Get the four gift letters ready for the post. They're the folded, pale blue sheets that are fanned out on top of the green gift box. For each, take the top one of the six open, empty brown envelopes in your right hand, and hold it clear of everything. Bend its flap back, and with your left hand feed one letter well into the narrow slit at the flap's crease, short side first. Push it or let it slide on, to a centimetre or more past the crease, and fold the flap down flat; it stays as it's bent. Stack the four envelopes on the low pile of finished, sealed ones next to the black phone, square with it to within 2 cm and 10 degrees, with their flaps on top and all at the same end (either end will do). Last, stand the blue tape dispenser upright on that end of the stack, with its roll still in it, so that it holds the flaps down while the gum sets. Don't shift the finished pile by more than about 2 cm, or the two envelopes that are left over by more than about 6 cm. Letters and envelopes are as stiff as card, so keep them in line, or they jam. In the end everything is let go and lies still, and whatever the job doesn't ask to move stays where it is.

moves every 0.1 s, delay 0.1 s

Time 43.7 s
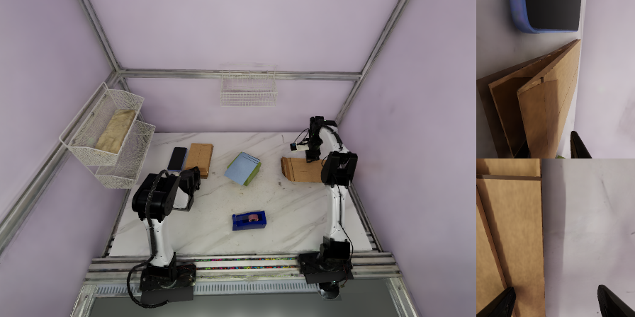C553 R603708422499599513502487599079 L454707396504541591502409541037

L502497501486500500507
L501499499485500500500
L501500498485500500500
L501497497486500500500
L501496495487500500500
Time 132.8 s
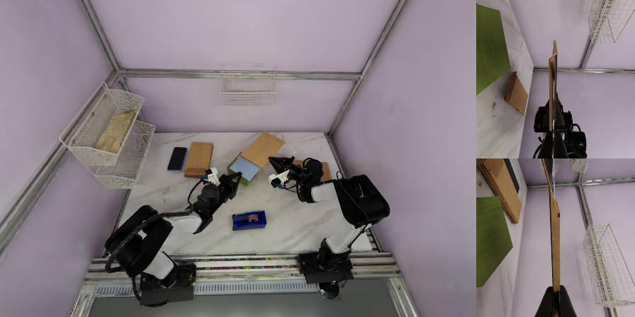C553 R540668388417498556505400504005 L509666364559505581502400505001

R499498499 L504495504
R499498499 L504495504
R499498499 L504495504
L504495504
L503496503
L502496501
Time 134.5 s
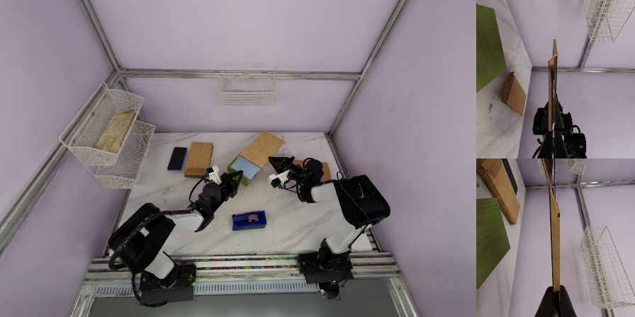C553 R540667387417498555505400503005 L510665366560504580501400504001

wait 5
L500498500500500499540
L500498500500500499540
L499499500500499500530
L498501500500499501506
L498502500
L498502501
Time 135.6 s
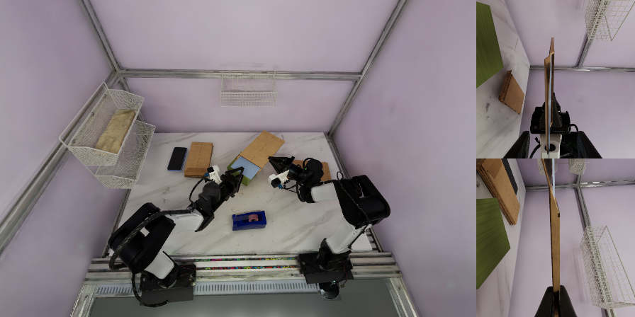C553 R540667387417498555505400503005 L511664365560503580500400503044

L498502500
L498502500
L497502498
L495502496
L491502490
L487502484
L487501483
L490501487
R500501501495501503496 L494504492
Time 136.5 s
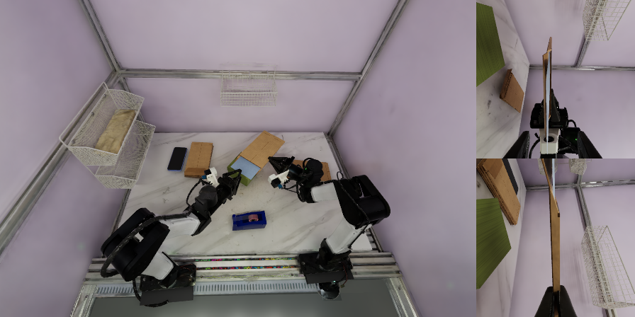C553 R540668387417498555505400504005 L508662362561501580499400502044

R500502501490500505496 L495507495
R500499501479500513496 L496507496
R500495500469499520496 L496507496
R500486500458499528496 L496509496498499502500
R500480501450499534496 L496510496497499503500
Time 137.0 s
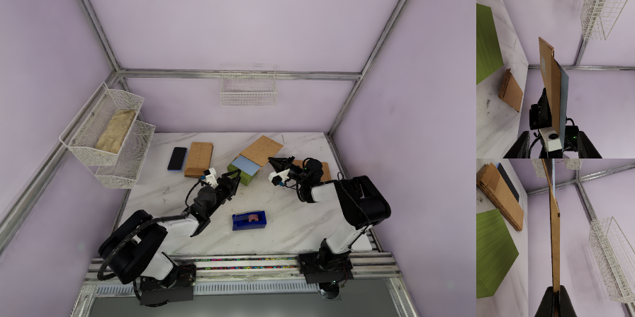C553 R540668387417499555520406528005 L508663361560501580500400502044

R500477501446499537496 L498513498495499504500
R500478501444499538496 L499515500493499506500
R500483501450499533496 L503508506490499508500
R500485501458499529496 L507499511489499510500
R500491502470499520496 L513479519490500510500
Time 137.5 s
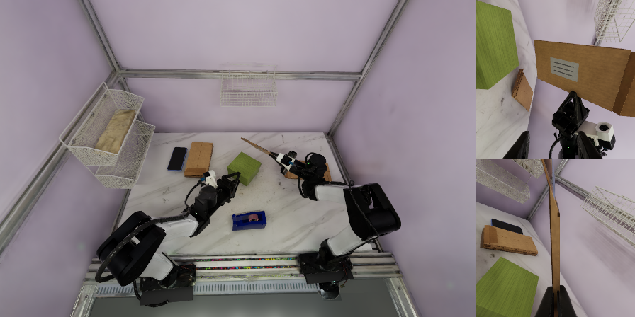C553 R539658386417497556550451572005 L508666362559512580506401511044

R500495502480499514496 L515471522489500510500
R500497502488500508496 L516471523489500510500
R500496501494500504496 L516475521489500511500
R500496501497500502496 L512488516489500510500
R500495501 L509502512490499509500
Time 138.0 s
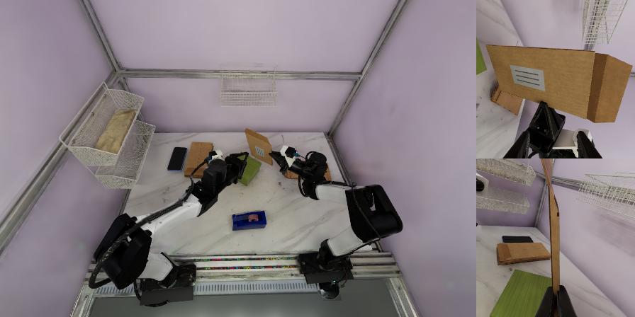C553 R539658386417499556554470579005 L515644373559517579510401513044

R500494501 L505517505490499508500
R500494501 L502520502492500507500
R500495501 L502515501495500505500
R500496501 L502508501497500503500
L502504502
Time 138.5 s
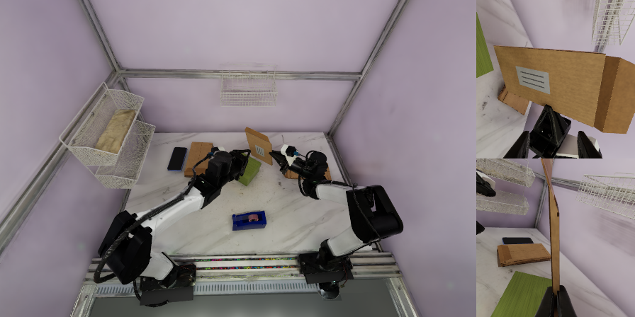C553 R539656387417498556554471579005 L516647373557526578516403521044

L503503502
L502502502
L501502501
hold
hold
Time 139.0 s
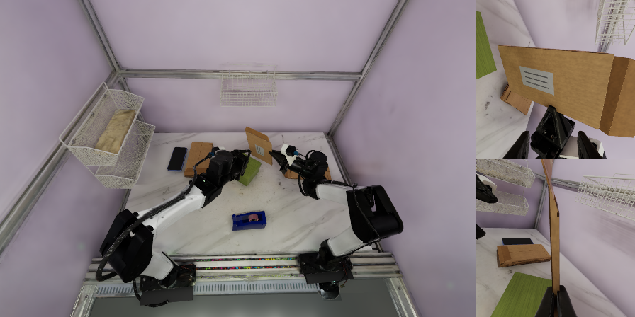C553 R539656387417498556554471579005 L516648374557528577517404522044

hold
hold
R500500500508500495496
R501500500516501490496 L501500501500501500500
R500501500528501481496 L500500502
R500500500538502475496 L499500503499502499500
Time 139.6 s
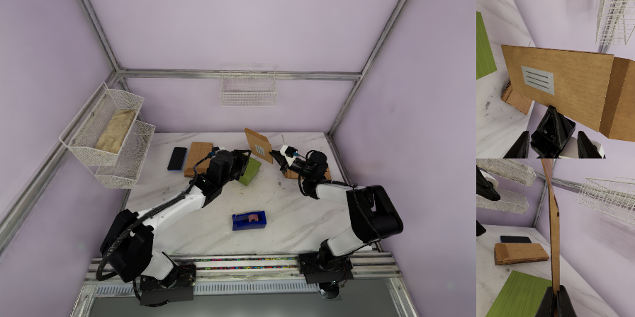C553 R539656387417498556552460575005 L516648374557528578517404522044

R500500500545502470496 L498501503
R500500500549502467496
R500500500546502469496 L499501502
R500501500542502472496 L499500501
R500501500531501479496 L498499501
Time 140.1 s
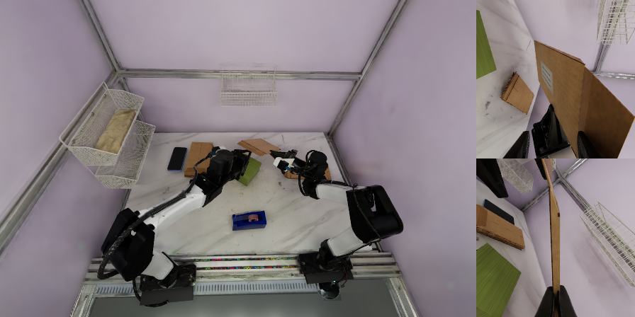C553 R539656387417498556533417545005 L517649374557528577518404522044

R500501499523501485496 L499497502
R500501499514500491496 L501497504
R500501499509500494496 L504498506
R500501499506500496496 L508502510
R500501499504500498496 L510505514
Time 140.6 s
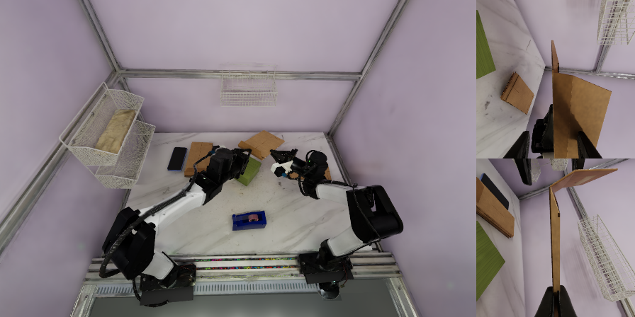C553 R540656388417498556519405525005 L517649376558529576518404523044

L512506515501500500490
L512505515501500499490
L509503512501500499486
L507502509501500499492
R500502499 L504500505501500499493
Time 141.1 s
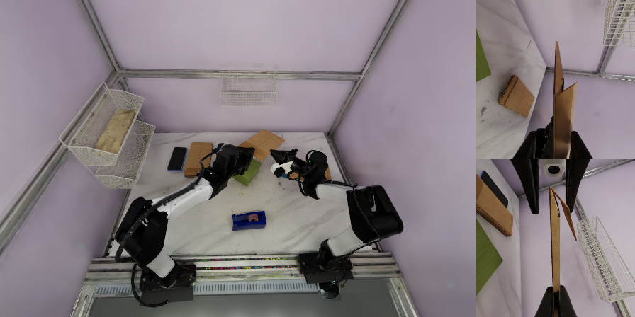C553 R540656388417497556519404522005 L521651381558530576518404523028

R500503499 L503499503
R500504499 L502499501
R500505500
R500505500
R500505500
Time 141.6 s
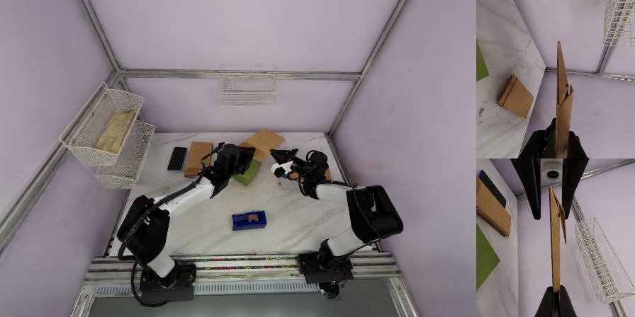C553 R540655387417496556519404521005 L522651382558529576518404523025

R500505500 L501500501501499500475
R500504500 L501499500501499500475
R500503501 L500500500501499500491
R500502501 L499502500500499500495
R500502501 L499502500500499500495
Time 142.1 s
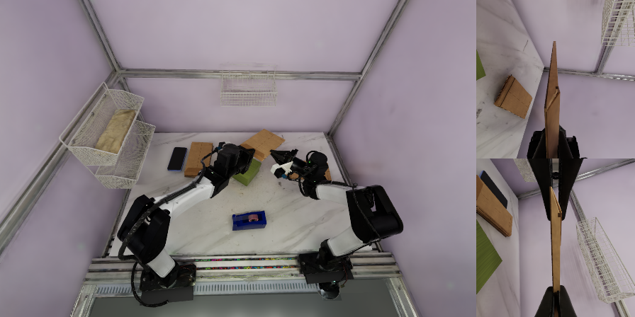C553 R540656387417497556519404522005 L522651382559528576517404522006

R500502501 L499502500500499500495
R500502501 L499502500
R500502501 L498502501
R500502501 L498502500
L498502500
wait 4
R500500500499500500530
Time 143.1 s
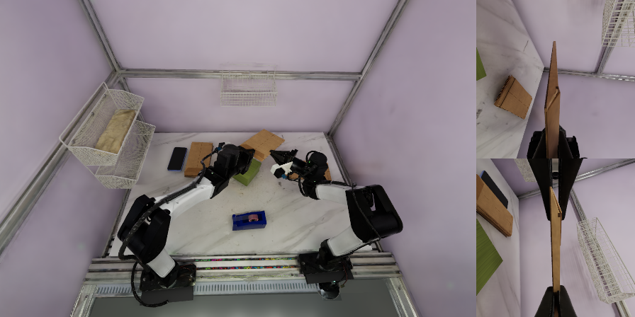C553 R540656387417497556518404522005 L522651382558528576517404522006

R500500500499500500530
R500499500499500500521
R500498500 L502499499
R500497500 L502499498
R500496500 L502499498
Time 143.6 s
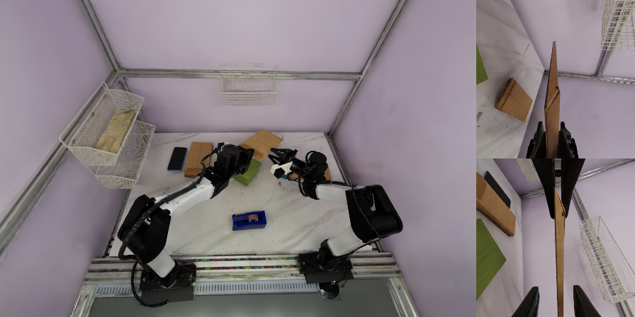C553 R540658387417499556518405524033 L521651383557528578517404522006

R500495500 L498498502
R500496500 L493497506501500500495
R500496500 L479497513502497499495
R500496500 L465496522504493498495
R501498499500498500526 L444501527505489497495
R502501499498497500526 L431505527506486497495
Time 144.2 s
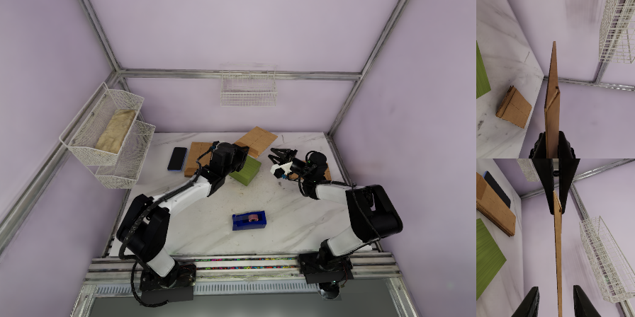C553 R539657387417498556518405524046 L511653389551527582514404522006

R507505501494495500514 L422510522506485497495
R512510503491494500500 L420508516508484496495
R520514507488493500500 L422508510510484496495
R522520509485492500500 L425509506512484496495
R524524510483492500500 L431514504512484496495
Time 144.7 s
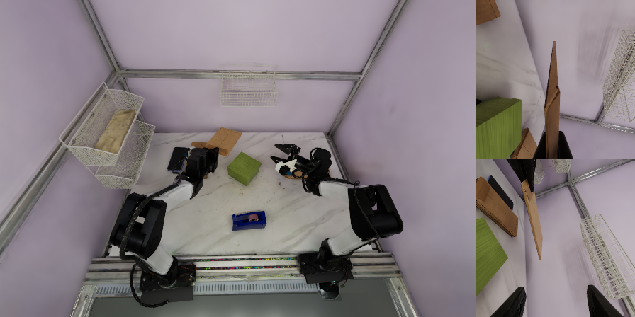C553 R545658390414502552517407531059 L477668396528526592508404525006

R524525509482492500500 L436519504511484497495
R521522508484492501500 L449528506508485497495
R518520507486493501500 L460536507504486498495
R512517504489494501500 L474534506502489498495
R508515501491495500500 L482528506501491498495
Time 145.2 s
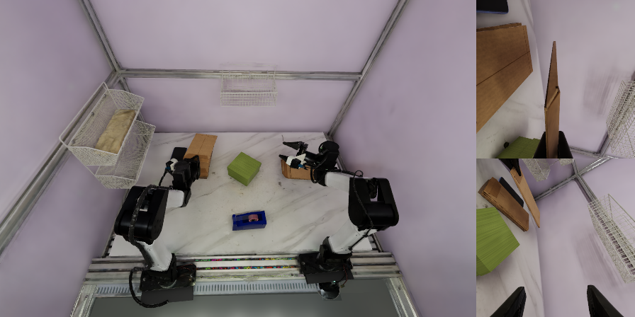C553 R555662395412508547516413546059 L457684397510524597503403524006

R504512498494496500500 L489518505501493498495
R502511498496497500500 L492513504501495498495
R501511498497498500500 L494507502501497499495
R501510499497498500500 L496505501
R502510499 L496503501
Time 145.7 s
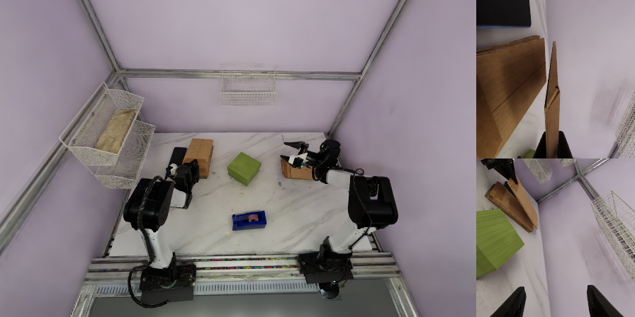C553 R555663395411509545516414549059 L455690398506524597501403524006

R502510499 L496504501
R502508499 L496505500
R501504499 L496504500
L496504500
L496504500
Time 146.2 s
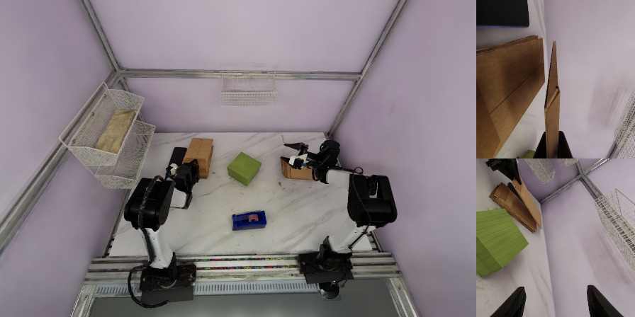C553 R556665395410510543515415551059 L455690398506523597501403523006

L497504500
L498503500
hold
hold
hold
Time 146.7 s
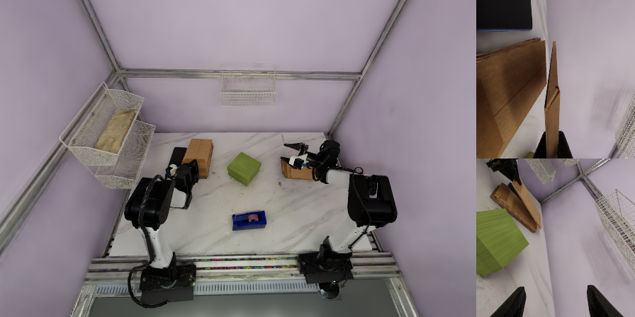C553 R556665395410510543515415551059 L454691398505524597500403524006

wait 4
L500504500
L500508500
L500510500
L500509499499499500495
L500506499
L500503500499499500495
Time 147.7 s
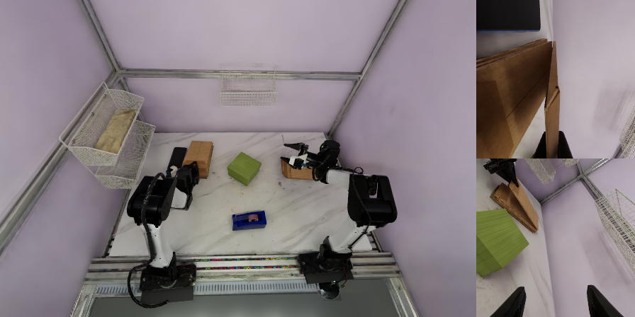C553 R556665395410510543515415551059 L454695398504525597500403525006

L501506499496500500514
L502509498493500500507
L502511497489501500517
L502511497486501501509
L502506498485501501519
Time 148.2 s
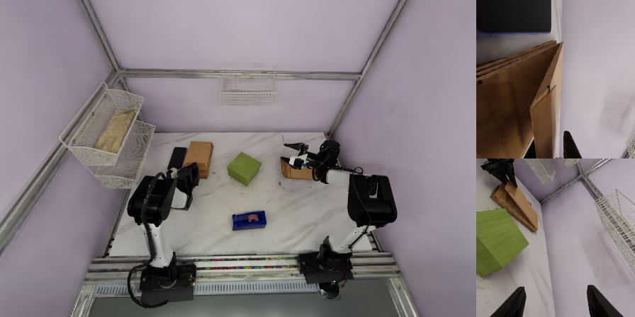C553 R556665395410510543515415551059 L453699397504532595500405532021

L502498500486501500513
L503496500486501500515
L502499499485501500508
L502502497484501500505
L502502496484501500500
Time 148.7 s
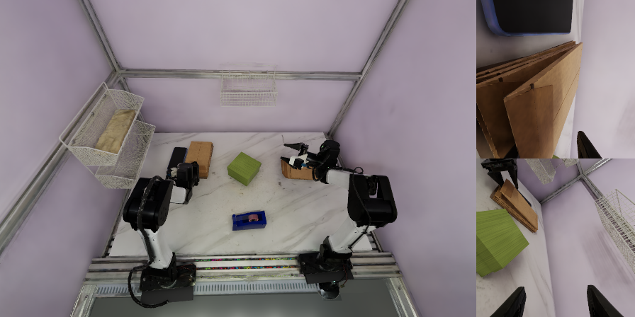C553 R556665395410510543515415551059 L453701397503547588501412547043

L502500495485501500500
L502497494486501500500
L502497491487501500500
L502497488487501500500
L502496486488501500500
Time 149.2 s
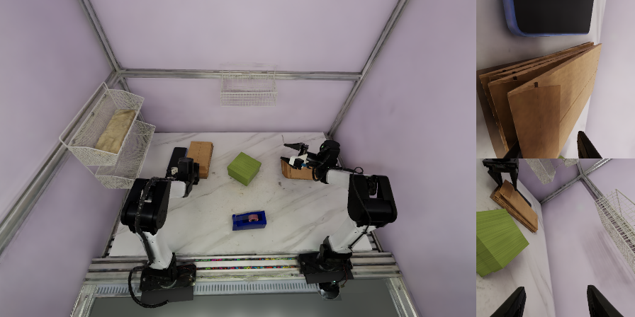C553 R556665395410510543515415551059 L453703395502561579502421561044

L502495487489501500500
L503492489491501499500
L503489492493501499500
L503487495495501499500
L503486497496501499500
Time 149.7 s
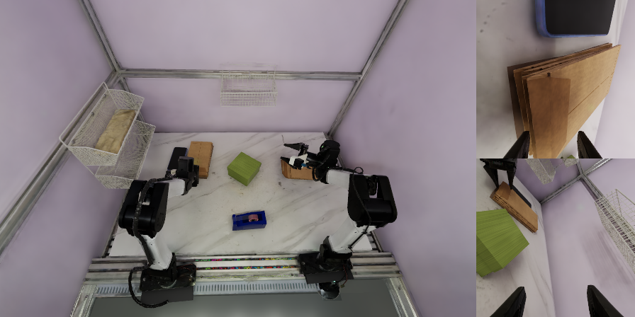C553 R556665395410510543515415551059 L453704392502569572502428569044

L503486498
L503486498
L503486499
L504486500
L503487501
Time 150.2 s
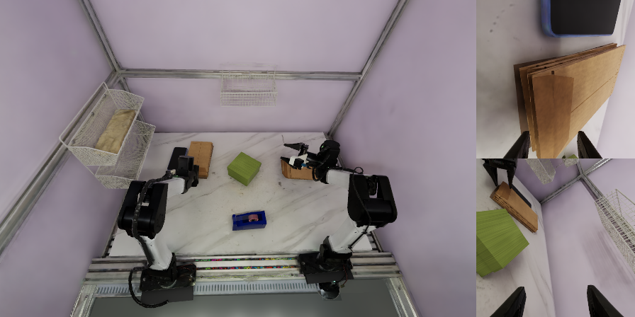C553 R556665395410510543515415551059 L453703391502571570502430571044

L503492500
L502499499
L501503498
L501502499
hold
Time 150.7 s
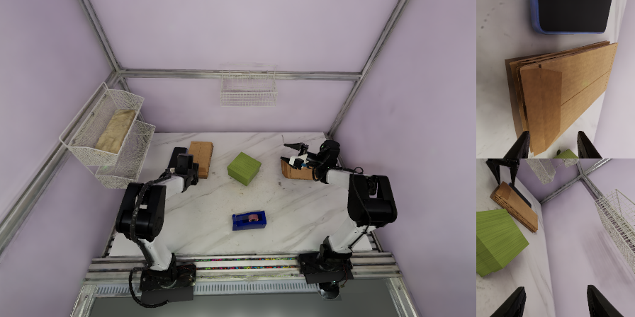C553 R556665395410510543515415551059 L453701391503571570502430571044

hold
L501499497500501501500
L501496494499502501500
L505487486501508504500
L509478479502514506500
L517473466505525512506
L525475457506534516506
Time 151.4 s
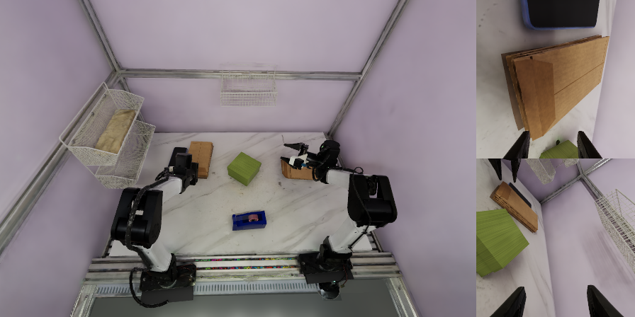C553 R556665395410510543515415551059 L455692387507568573511427567046

L534483447506543521516
L540488444507549524513
L545493441508553526519
L548496440509554527513
L551501439510555528519
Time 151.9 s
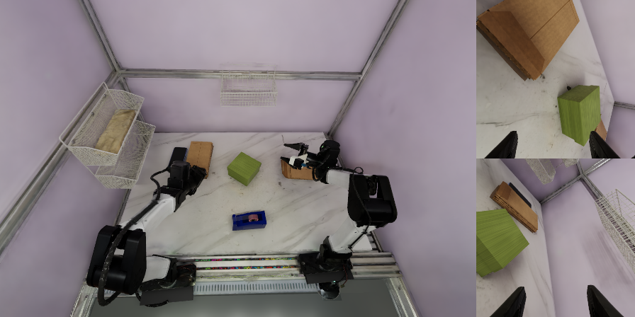C553 R556665395410510543515415551059 L469681367532562571560428536073

L552504439511555528513
L552509439511555528514
L551512440511555528508
L549517443511555528505
L547519446512555527500
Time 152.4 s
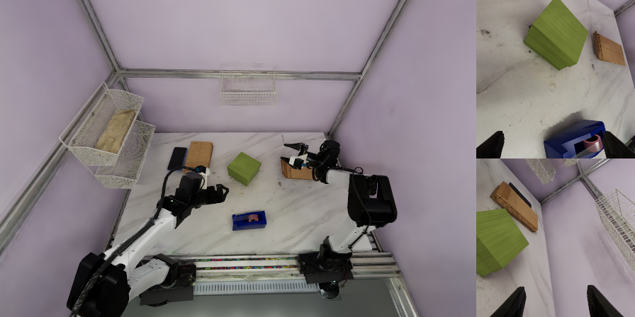C553 R556665395410510543515415551059 L489679347554565553583448480092

L542518452513556526500
L540518458514557526500
L530519468514556525500
L522520474513555525500
L512515485512548521500
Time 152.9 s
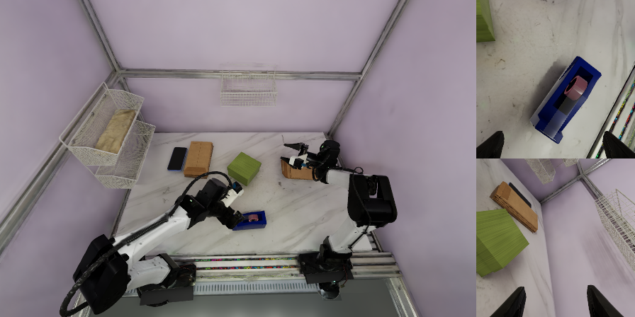C553 R556665395410510543515415551059 L505685330558578523558479421092

L508510491510543518500
L504507493507533513500
L503506494504525510500
L500507492501516506500
L500507493499511504500
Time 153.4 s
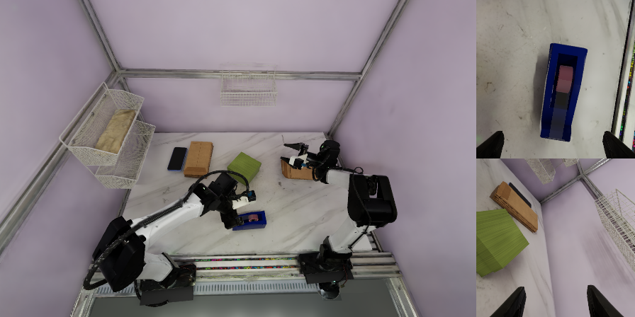C553 R556665395410510543515415551059 L508686330550586511524498403092

L500507493498507502500
L501506495498505501500
L502505496498503501500
L502505496498503501500
L502505497498502501500
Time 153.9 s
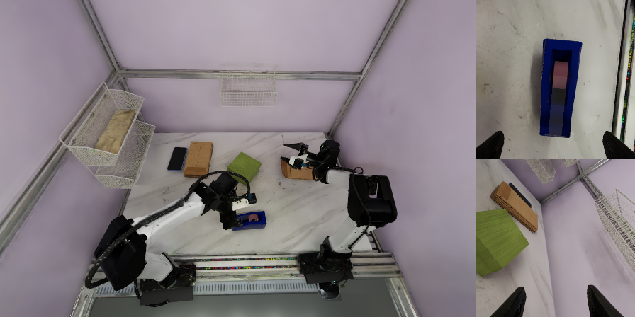C553 R556665395410510543515415551059 L507687329549587508518499402092

L502503497
L502501498
hold
hold
hold
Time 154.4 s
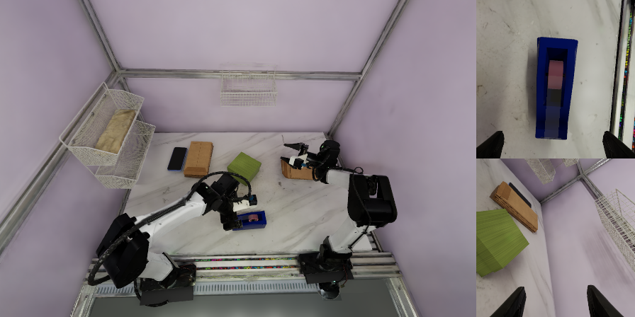C553 R556665395410510543515415551059 L508687328548587506516498401092

hold
L504501503501500499500
L508503506502500498500
L514512507502501498500
L519519508502501497500
L522527508502501498500
L522533506502502498500
L519536504501501499500
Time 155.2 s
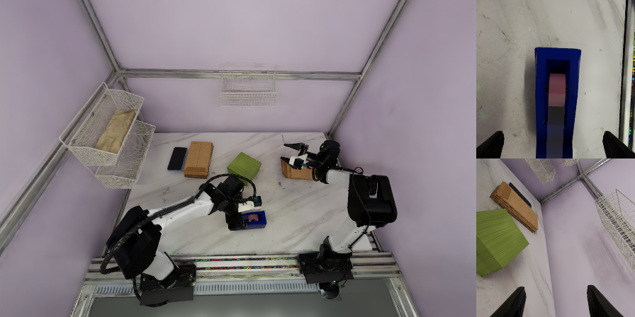C553 R556665395410510543515415551059 L515694329549587504512498401092

L516537502500501500500
L512530503
L509524502500500500500
L504516502
L501511501
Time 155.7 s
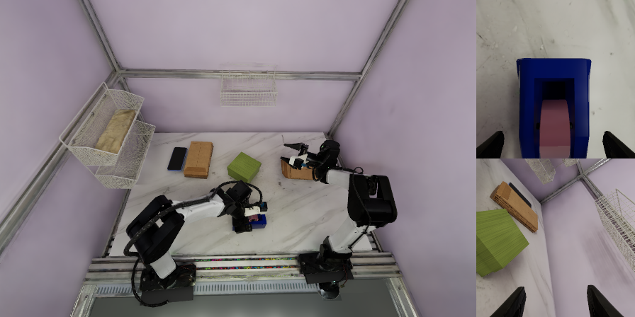C553 R556665395410510543515415551059 L520704330549587502509497400092

L499508500
L498506500
L498507499500499500460
L497507498500499501460
L497508498500499501460
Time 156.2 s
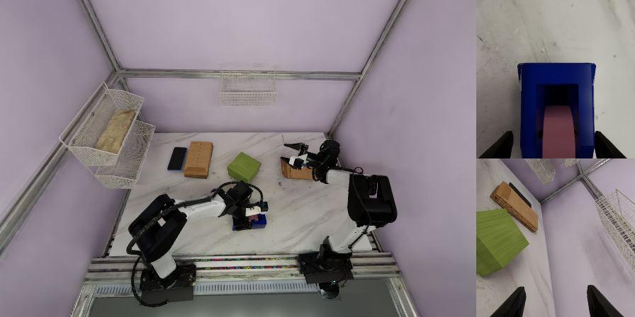C553 R556665395410510543515415551059 L521705329550587501508497400058

L496507501501498501460
L496507501501498501460
L496507501501498501460
L494505499500498503490
L491502497498498504490
L491491496498498504490
L490481495498498505490
L490465495498498505490
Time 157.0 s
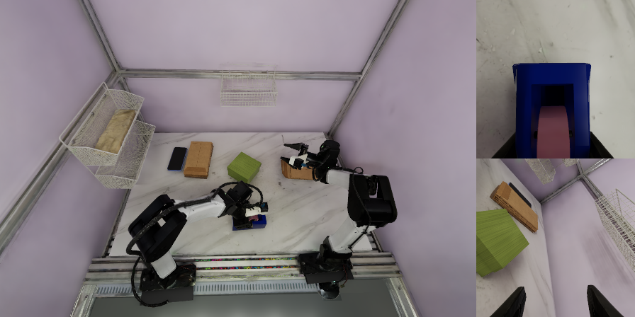C553 R556665395410510543515415551059 L520705329549587501509496400058

L492450497499499503490
L496436499
L502424503503500495490
L501417512507501491490
L497416518509501489490
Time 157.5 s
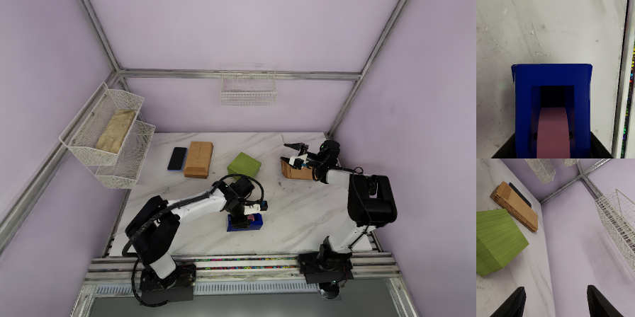C553 R556665395410510543515415551059 L516696327539592495510490401058

L483425525509500489490
L471434530509500489490
L458445537509499490490
L452450542510499490490
L451453547511499490490
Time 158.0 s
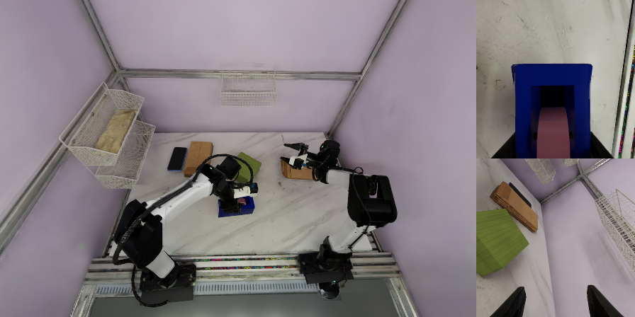C553 R556665395410510543515415551059 L501682340540592501518494402058

L452454551513499489490
L456459555513500489490
L459468557512500490490
L461477559510500491490
L462480559510500492490
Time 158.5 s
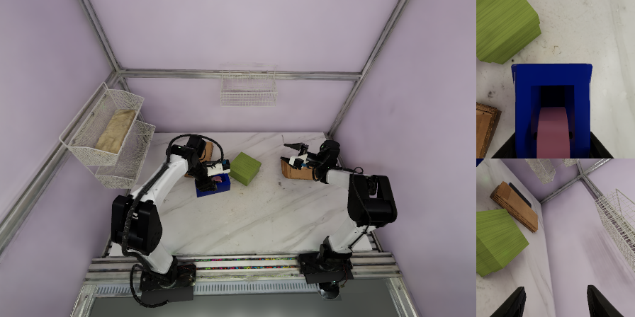C553 R556665395410510543515415551059 L477678362541590512529499404058

L464480562511499492490
L465480564513499492490
L470481562513499492490
L474482560512499492490
L482481551512499492490
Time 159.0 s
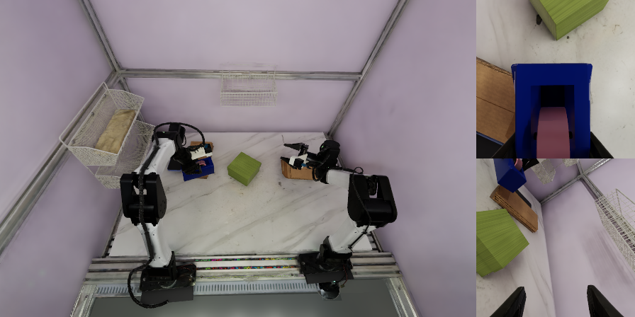C553 R556665395410510543515415551059 L458684387540590518537503407058

L488478544511500492490
L495474531511501492490
L500469526511502492490
L504465516511502492490
L507463512511503493490
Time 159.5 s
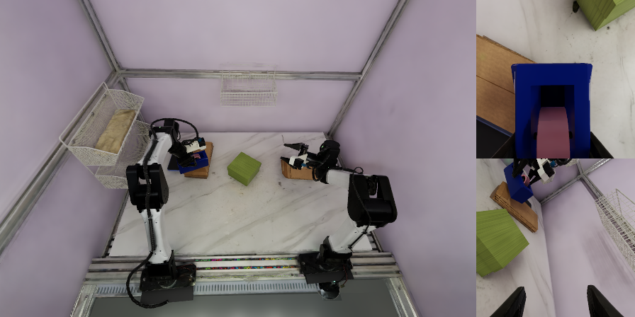C553 R556665395410510543515415551059 L452689397540589521539504408058

L508463509510503493490
L507463509510503493490
L507463509510502493490
L508465510510502493490
L507468508510502493490
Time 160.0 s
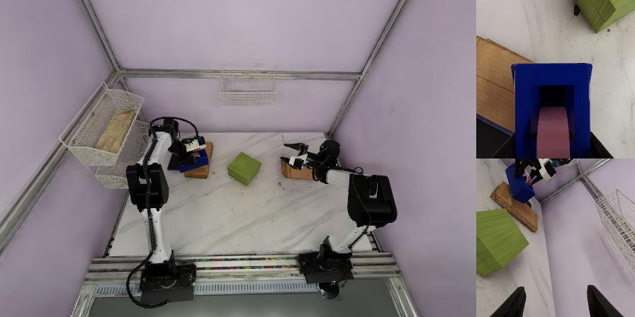C553 R556665395410510543515415551059 L453686398541588522539505408058

L505474506508502495490
L504479503506501496490
L502481503506501498490
L501484502505500499490
L501486502504500500490
